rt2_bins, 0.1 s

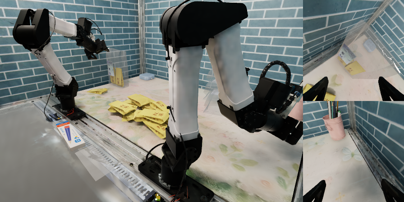R 347 -468 96, 89 -26 -37, -31 -95 -10, 92. L 306 465 224, 79 33 -52, 59 -65 48, 86. Camera -292 -502 377, 67 63 -39, 68 -73 0

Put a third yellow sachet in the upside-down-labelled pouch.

0 128 128 128 128 128 128 0 124 128 121 119 136 137 18
